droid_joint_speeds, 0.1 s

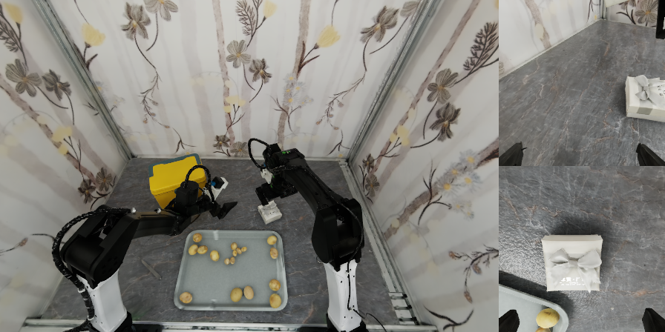R joints 20 123 114 -73 0 -4, 418 -145 122, 11 4 -99, 42 -91 1, 95. L joints -22 112 55 35 26 13, 437 35 110, 58 -74 -35, -80 -60 -6, 89. Camera -44 -50 803, 68 0 -73, 1 -100 1

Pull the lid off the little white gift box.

[0.03, 0.14, -0.28, 0.36, -0.01, 0.04, 0.00, -0.05, 0.34, 0.54, -0.52, 0.54, 0.39, 0.05]
